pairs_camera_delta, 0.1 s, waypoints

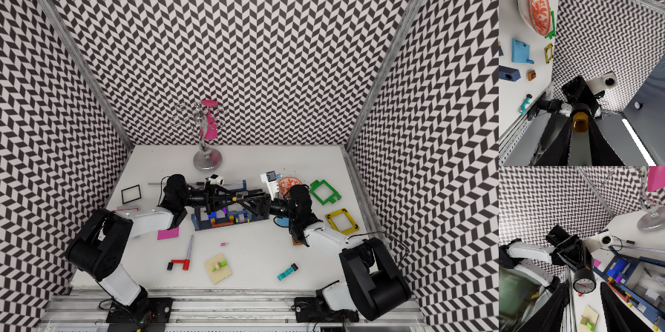R -14 116 763, -96 -16 22, 23 -7 97, 49. L -57 108 773, 100 0 -1, -1 -82 -58, 21. Camera 880, -1 -63 -77

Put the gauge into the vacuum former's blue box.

R: position x=-6 y=-3 z=+2 rotation rx=-0.5 ry=+0.5 rz=-0.5 grip=-1 | L: position x=+0 y=-1 z=+0 rotation rx=+0.4 ry=-0.4 rz=+0.0 grip=-12
